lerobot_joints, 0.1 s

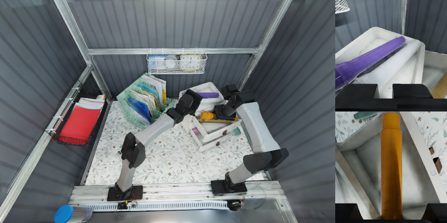R joints 7 92 107 -87 4 103, 330 -231 276, 32 -4 -95, -94 11 -32, 31. L joints -48 119 111 -12 0 1, 413 -148 254, 64 -69 -34, -74 -67 -1, 0. Camera -107 54 899, 62 -3 -79, -6 -100 -1
{"right_j1.pos": 7.3, "right_j2.pos": 91.9, "right_j3.pos": 107.1, "right_j4.pos": -86.9, "right_j5.pos": 4.3, "right_j6.pos": 102.9, "right_grip.pos": 42, "left_j1.pos": -47.7, "left_j2.pos": 118.8, "left_j3.pos": 111.0, "left_j4.pos": -12.5, "left_j5.pos": -0.3, "left_j6.pos": 0.7, "left_grip.pos": 0}

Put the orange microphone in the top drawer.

{"right_j1.pos": 6.1, "right_j2.pos": 94.8, "right_j3.pos": 103.5, "right_j4.pos": -86.4, "right_j5.pos": 3.2, "right_j6.pos": 99.4, "right_grip.pos": 0, "left_j1.pos": -47.5, "left_j2.pos": 119.7, "left_j3.pos": 108.9, "left_j4.pos": -13.4, "left_j5.pos": -0.3, "left_j6.pos": 0.1, "left_grip.pos": 0}
